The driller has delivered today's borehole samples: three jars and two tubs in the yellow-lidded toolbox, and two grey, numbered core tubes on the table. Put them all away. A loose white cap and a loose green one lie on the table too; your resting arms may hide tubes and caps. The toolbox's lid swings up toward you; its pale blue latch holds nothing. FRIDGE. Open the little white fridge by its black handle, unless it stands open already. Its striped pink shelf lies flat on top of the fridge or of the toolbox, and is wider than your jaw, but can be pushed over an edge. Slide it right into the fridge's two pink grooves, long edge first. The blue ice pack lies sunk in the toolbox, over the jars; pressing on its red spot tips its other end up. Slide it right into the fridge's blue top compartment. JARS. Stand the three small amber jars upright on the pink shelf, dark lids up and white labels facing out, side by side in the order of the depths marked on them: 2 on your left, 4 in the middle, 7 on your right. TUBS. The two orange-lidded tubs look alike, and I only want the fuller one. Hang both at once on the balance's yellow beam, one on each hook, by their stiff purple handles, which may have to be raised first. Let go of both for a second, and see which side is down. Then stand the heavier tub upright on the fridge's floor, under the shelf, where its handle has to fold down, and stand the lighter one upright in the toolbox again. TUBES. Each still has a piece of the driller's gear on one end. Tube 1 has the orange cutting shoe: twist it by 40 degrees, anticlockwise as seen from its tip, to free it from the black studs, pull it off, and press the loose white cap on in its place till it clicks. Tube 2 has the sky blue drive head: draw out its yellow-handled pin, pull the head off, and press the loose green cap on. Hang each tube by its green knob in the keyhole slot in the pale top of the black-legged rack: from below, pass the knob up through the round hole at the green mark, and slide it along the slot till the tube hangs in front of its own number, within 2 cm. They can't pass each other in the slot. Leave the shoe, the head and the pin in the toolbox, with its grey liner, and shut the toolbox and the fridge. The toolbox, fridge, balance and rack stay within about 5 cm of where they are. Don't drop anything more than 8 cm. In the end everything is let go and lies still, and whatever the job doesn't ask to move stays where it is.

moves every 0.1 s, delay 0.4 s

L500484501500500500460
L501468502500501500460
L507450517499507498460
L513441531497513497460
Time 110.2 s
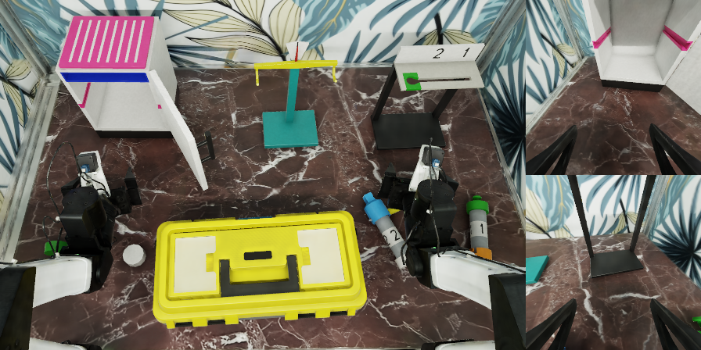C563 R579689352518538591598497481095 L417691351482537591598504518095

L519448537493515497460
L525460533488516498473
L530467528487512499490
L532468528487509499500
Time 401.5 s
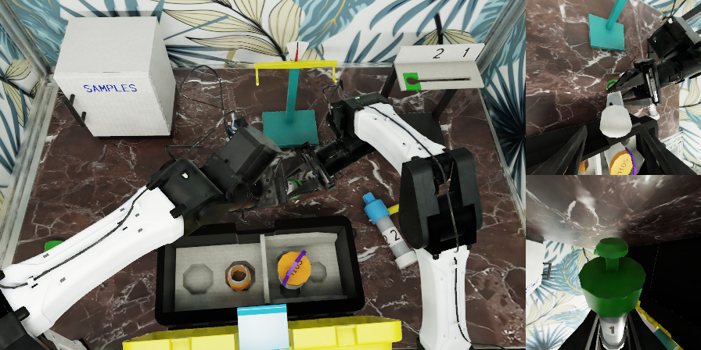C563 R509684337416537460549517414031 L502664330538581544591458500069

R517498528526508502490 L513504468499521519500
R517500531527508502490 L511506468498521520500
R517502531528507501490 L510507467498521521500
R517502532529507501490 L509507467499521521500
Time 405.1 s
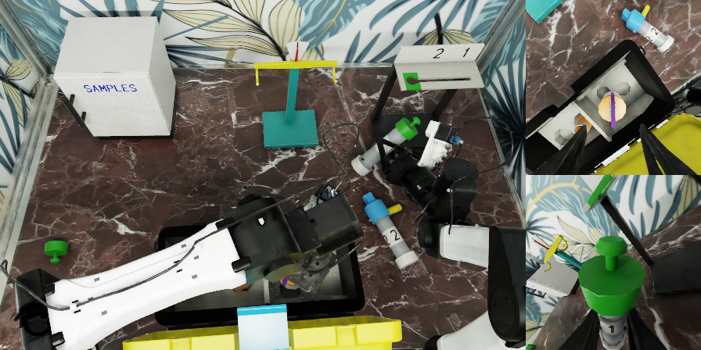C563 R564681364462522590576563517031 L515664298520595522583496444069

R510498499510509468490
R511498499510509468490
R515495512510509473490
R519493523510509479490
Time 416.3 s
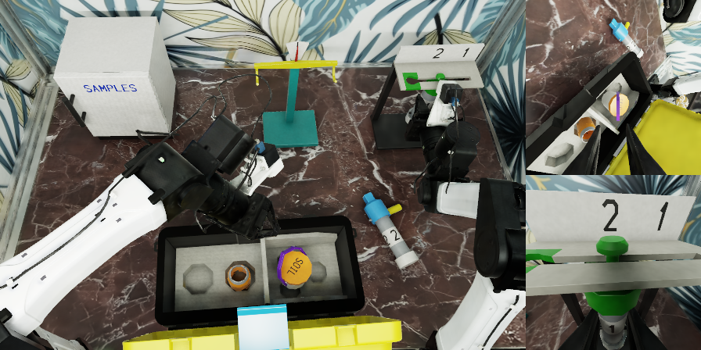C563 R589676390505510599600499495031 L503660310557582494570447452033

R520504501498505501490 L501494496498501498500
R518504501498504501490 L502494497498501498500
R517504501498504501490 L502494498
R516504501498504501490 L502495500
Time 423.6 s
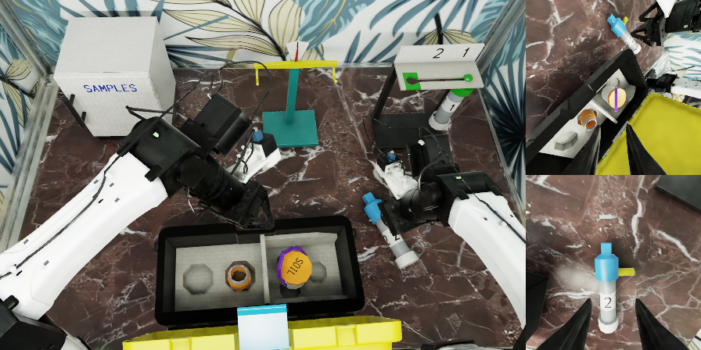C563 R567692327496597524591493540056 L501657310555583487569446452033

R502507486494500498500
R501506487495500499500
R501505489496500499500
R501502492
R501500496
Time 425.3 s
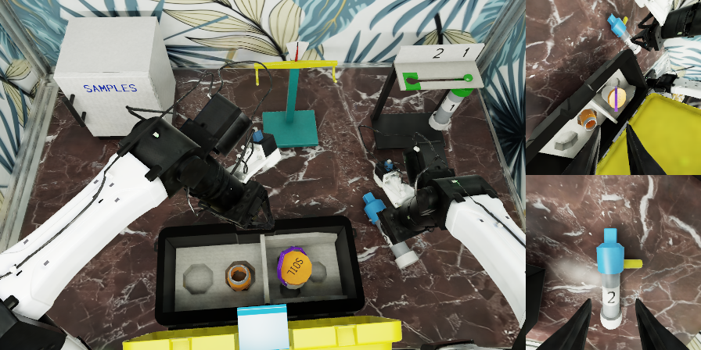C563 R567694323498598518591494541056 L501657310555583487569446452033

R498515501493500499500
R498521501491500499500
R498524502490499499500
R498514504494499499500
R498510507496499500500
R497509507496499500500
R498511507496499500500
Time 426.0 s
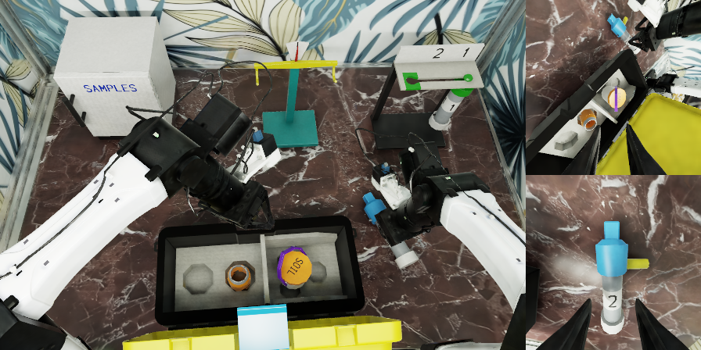C563 R567699322499599512591496541056 L501657310555583487570446452033

R498509505497499500500
R498508505497499500500
R498508506497499500500
R498510506496499499500
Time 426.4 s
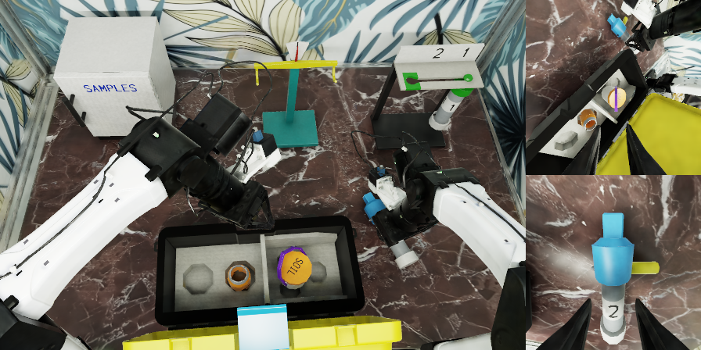C563 R567703322500600506591498541056 L501657310555583487570446452033

R499511505496499499500
R499508505
R498505506
R498503506
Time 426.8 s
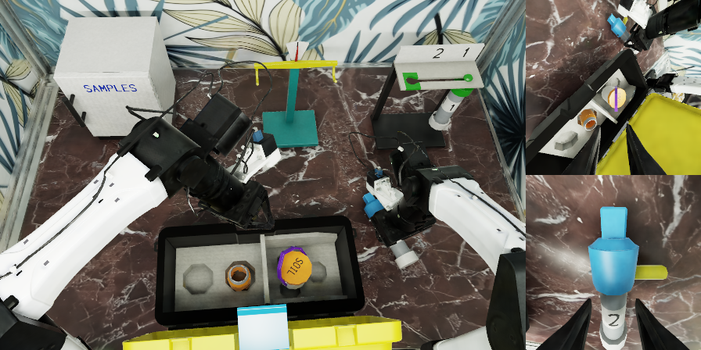C563 R567705322500600502591499541056 L501657310555583487570446452033

R498502506
R498502506
R498502506
R499502504
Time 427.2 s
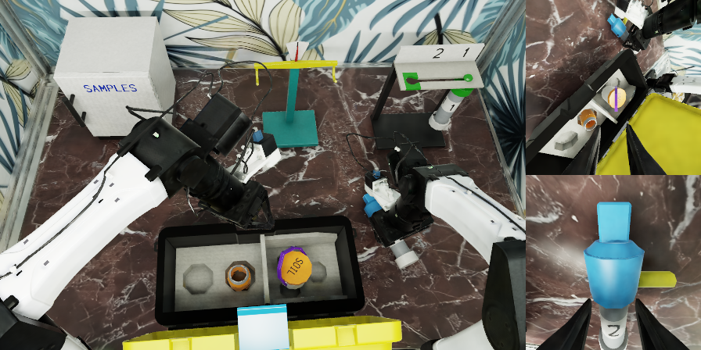C563 R567707322500600500591500542056 L501657310555583487570446452033

R499501502
hold
hold
hold
hold
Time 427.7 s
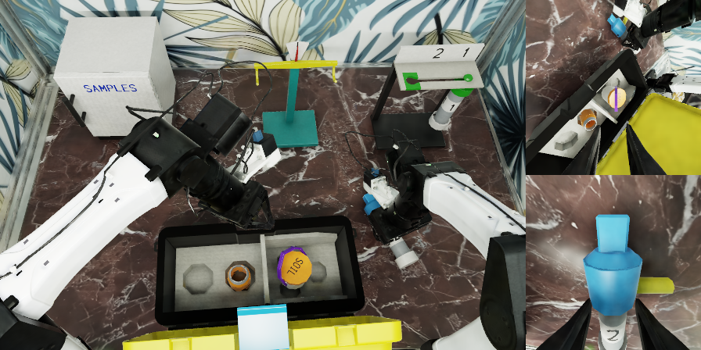C563 R567707323500600499591500542056 L501657310555583487570446452033

hold
R500501499500500500460 L507502511504503498507
R500500500500500500460 L514505522509507497507
R500501499500500500479 L521507534513511496500
R500501499500500500485 L523509539516513496500
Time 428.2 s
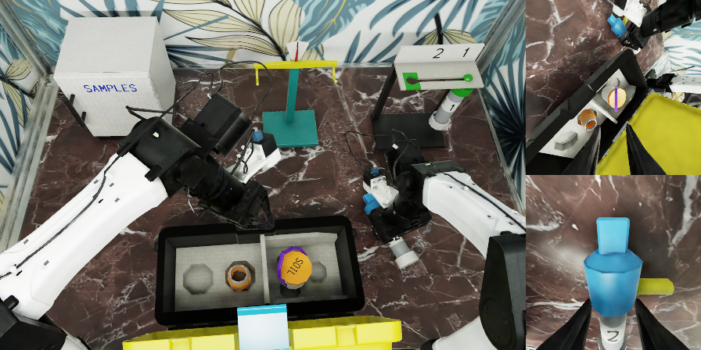C563 R567707324500600500591500542056 L501657310555583487570446452033

R500500499500500500485 L520507533516512496500
R500487500504500501485 L518506530518514496500
R500474500509500502490 L517504529520516495500
R500460500507499501490 L515502526521516495500
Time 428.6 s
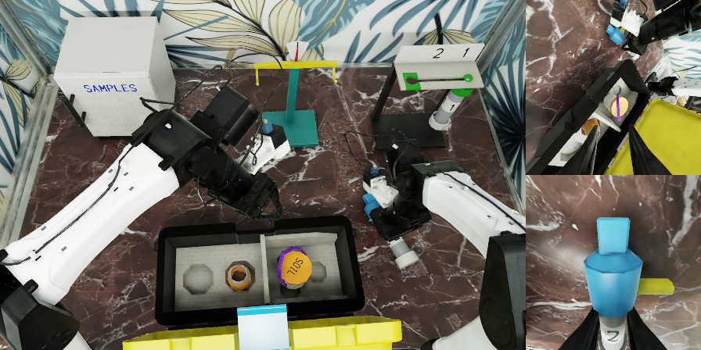C563 R567707324500600500591500542031 L505658317556582489566448445039

R500450499502499500490 L512503521520514495500
R500447498496498499490 L509502516518514496500
R500462496496498500490 L506502511513510497500
R499472493495490500490 L504504508515511497500
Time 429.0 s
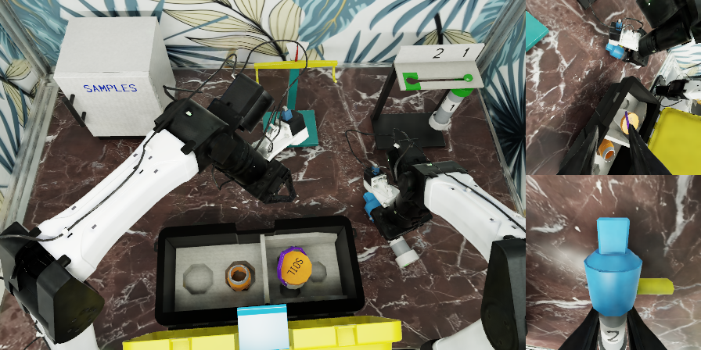C563 R567705324500600503591499542031 L511661326558581495556455430039

R497480490493482499490 L503506507517513497500
R495480496496476499490 L502505505521516496500
R493483502499473500490 L502496504524517494500
R493488502499471500490 L501488504526518492500
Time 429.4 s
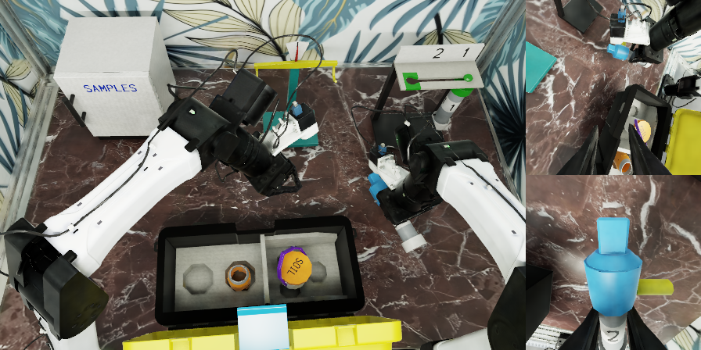C563 R566691327499600506590498543031 L514660331562579501546465418039

R493489502499471501490 L502482504528518491500
R491487504500470501490 L502482504529518490500
R489485505501470502490 L502485502528518490500
R485482506501470502490 L503486502527519491500
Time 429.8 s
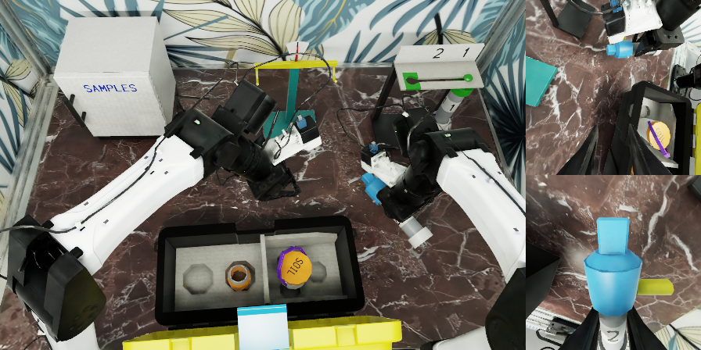C563 R565686327500600503580498561031 L514666332563578503534476409039

R483480506500470502490 L504485503527519490500
R481477505499470502490 L505483502527520490500
R480475504499470502490 L504484499527520490500
R480475502498470502490 L505483499528520490500
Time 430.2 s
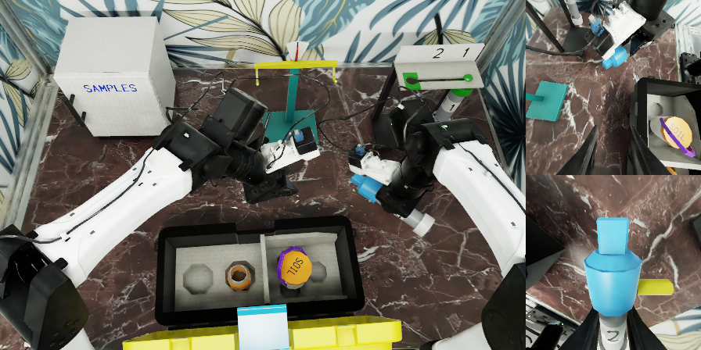C563 R562683330499600504560498580031 L514665333568573510518497402039

R480477500498470502490 L506483498528520489500
R483480498497470502490 L506483499528520489500
R485483496497471501490 L506483499527519489500
R489486494498471501490 L506482499528519490500
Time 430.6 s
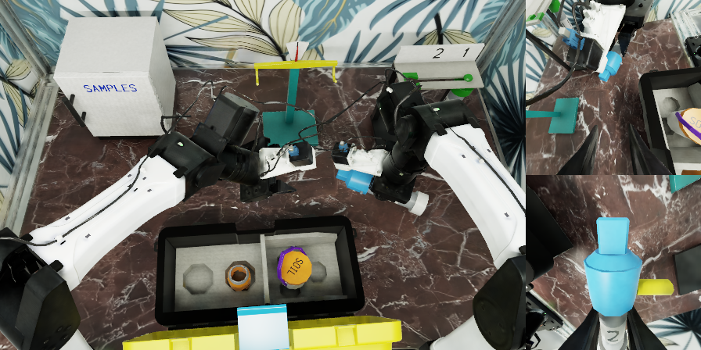C563 R556677334498600505535496594031 L514665334574566514502518402039

R491489493498470501490 L506482498528519490500
R493492492499470500490 L507483498528519490500
R494494493499470500490 L506484498528519490500
R495496493499470500490 L506485498528519490500
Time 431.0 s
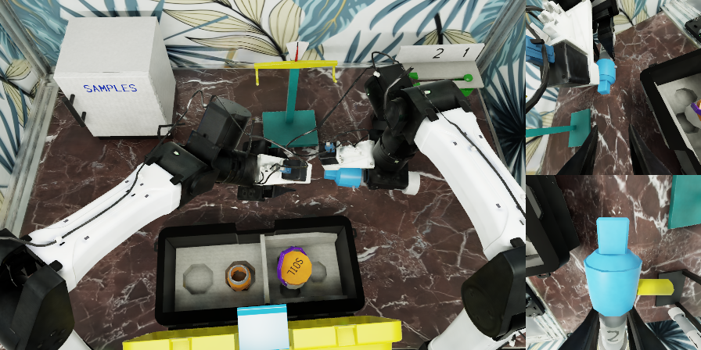C563 R551671337496600505507495600031 L515665335580559515488539409039

R496495494500470500490 L507487497528519490500
R496495495500470500490 L507490497527518490500
R496495495500469500490 L507494497527518491500
R497495495500477500490 L507498498526518492500
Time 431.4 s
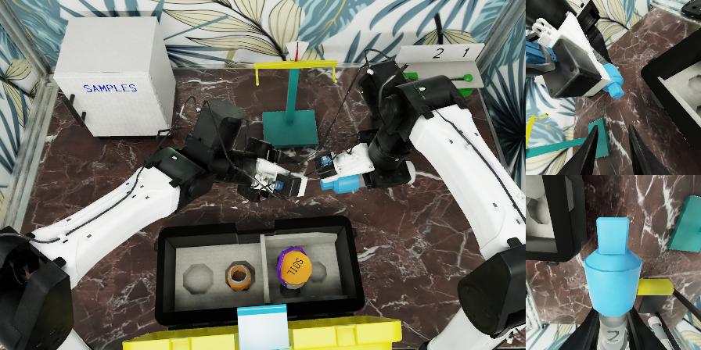C563 R549670336496600504480495598031 L517664336585550515478560423039

R498496495499486501490 L507501499526518492500
R499496495499492501490 L507503499525518493500
R499496495499496501490 L507504498525518493500
R499496495499497501490 L510504496520515494500
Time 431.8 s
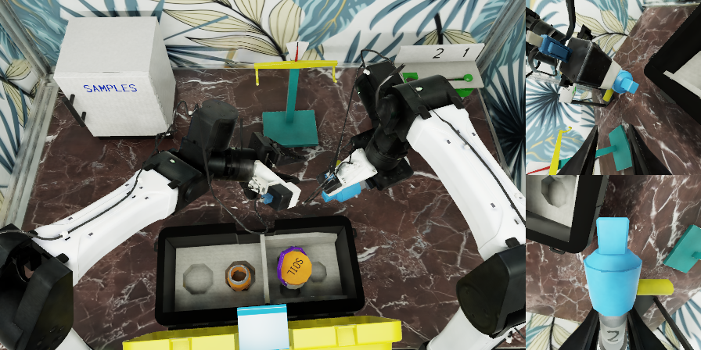C563 R548670336496600504454495589031 L518661337591539513474579445039

R499496495 L512502495515511495500
R499496495 L512500495510508496500
R499496496 L512498495508507496500
R499497498 L513498495506507496500
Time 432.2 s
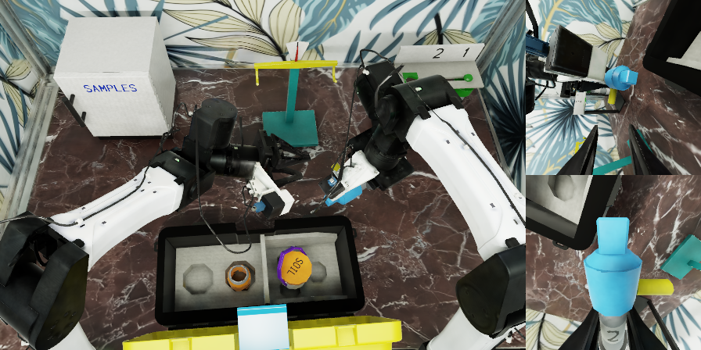C563 R548670336496600504447495585031 L520662339594532508472591468039

R500497499 L515498494506507497500
R500497500 L515498493506506497500
R500498500 L512498493504505497500
R500498500 L508498494503504498500
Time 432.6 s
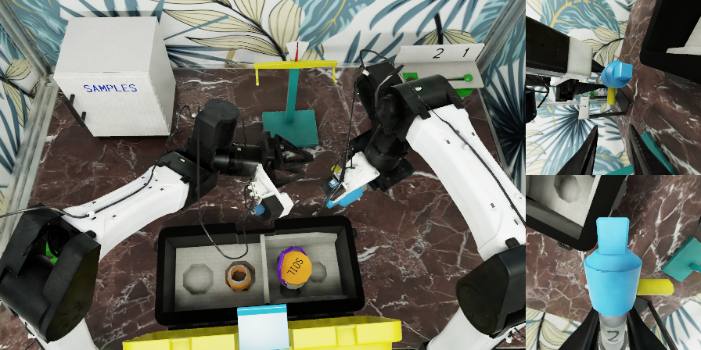C563 R547669335495600502446496584031 L522663340595530507472594478039

L506498495502504498500
L505498494502504498500
L505499494501504499500
L505499494501504499500
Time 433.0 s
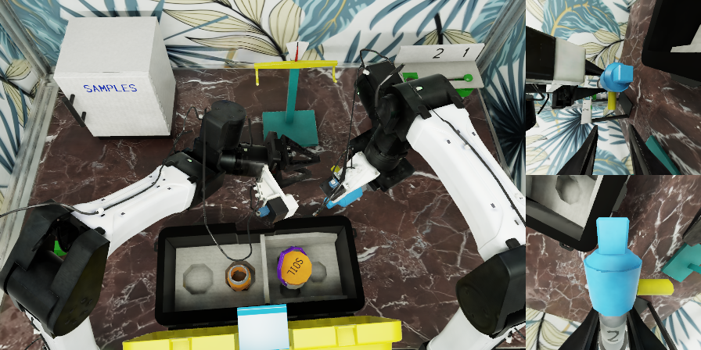C563 R547669335495600502445496584031 L525664340596528505473595483039

L505499494501503499500
L503500495
L501500497
hold
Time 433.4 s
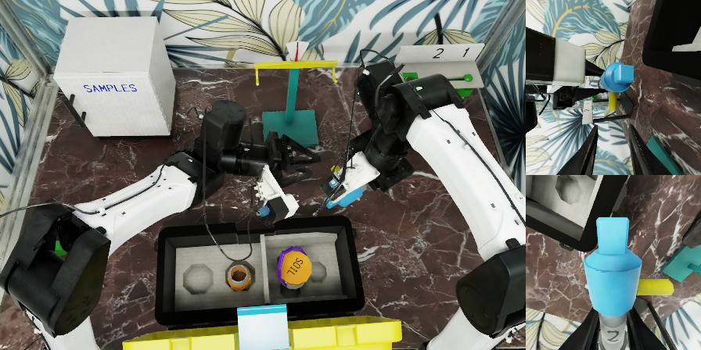C563 R547669335495600502445496584031 L525663340596527505474595484039

hold
hold
hold
L499502500
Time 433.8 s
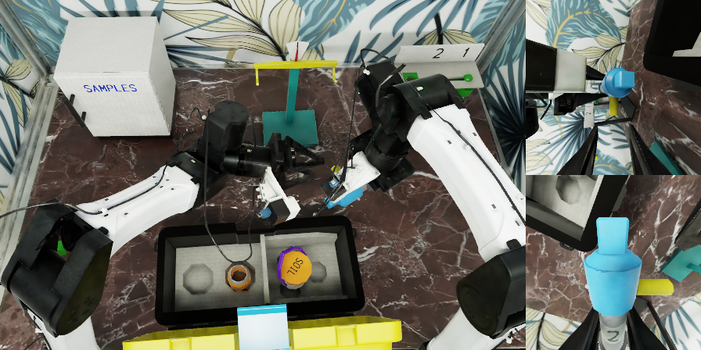C563 R547669334495600502445495584031 L526663338596526502474596486039

L499502500
L499502500
L499502500
L499502500
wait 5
L508501500500501500500
L515502500500503500500
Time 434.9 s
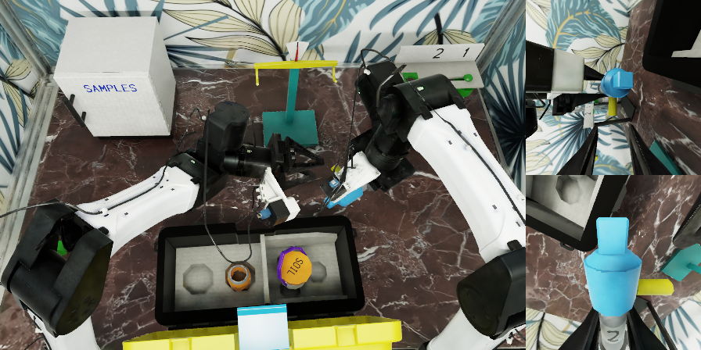C563 R547669334495600503445495584031 L526663338596526502474596486039

L520503500500503500500
L521501500501504499500
L518498500501503499500
L512495502
L511494502
L511495501502502499500
L513496501
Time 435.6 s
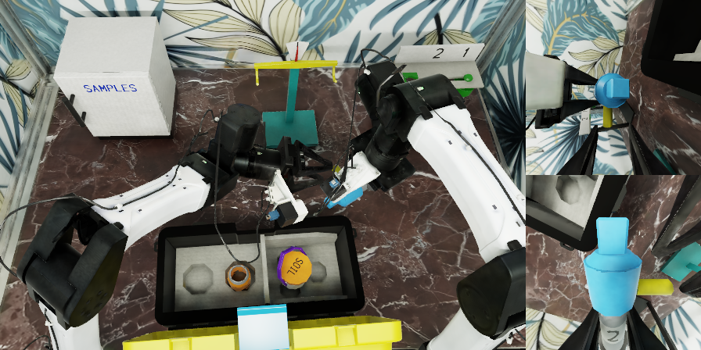C563 R547669334495600503445495584031 L531666338596527499473595485039

L513497501
L513498501501502499500
L510496501
L507495502
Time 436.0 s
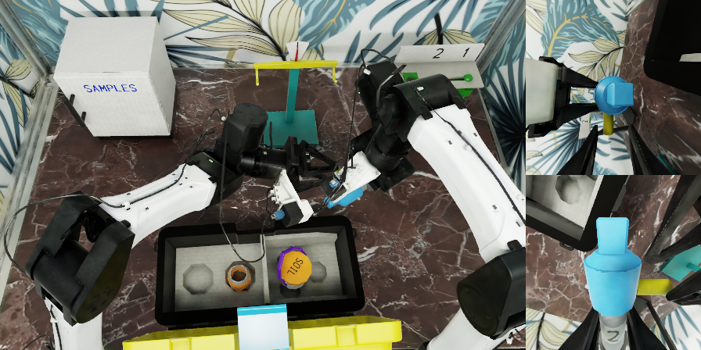C563 R547669335495600503445495584031 L533666338596527498473595486039

L505494501
L504494502
L504494502
L504493502
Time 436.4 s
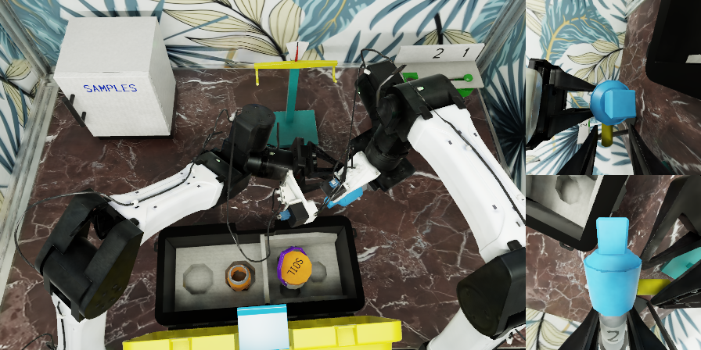C563 R547669335495600503445495584031 L536667337596527496473595487039

L504495501
L503498500
hold
hold
hold
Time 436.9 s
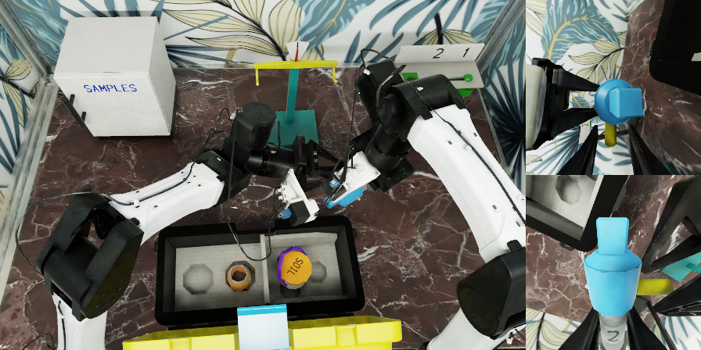C563 R547669334495600503445495584031 L537666338596526496474596488039

hold
hold
L499499500500500500466
L499500500500500500466
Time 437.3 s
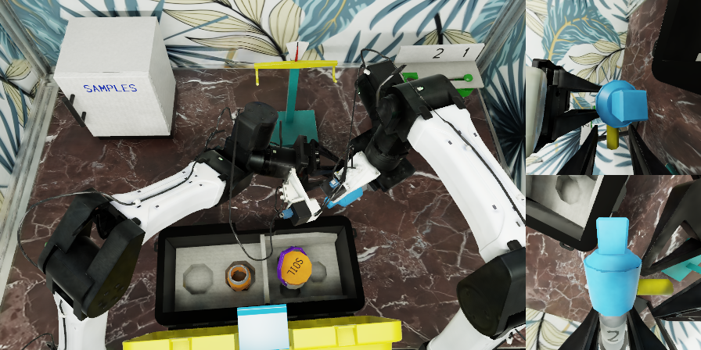C563 R547669334495600503445495584031 L537666338597526496474596488039

L499500500500500500484
L499501499499500500493
L499500500499500500493
L499500500500500500493
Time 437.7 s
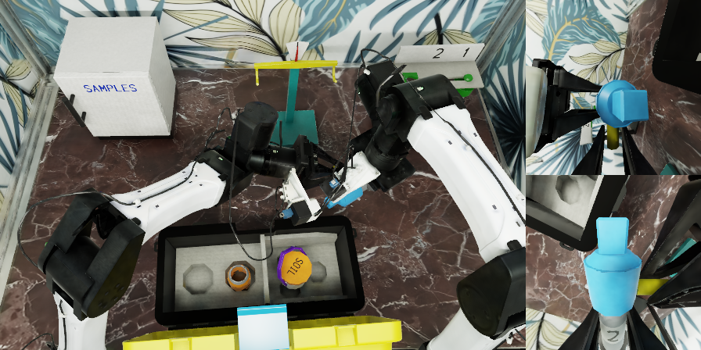C563 R547669334495600503445495584031 L537666338597526496474596488018

hold
hold
L495500507
L490499515
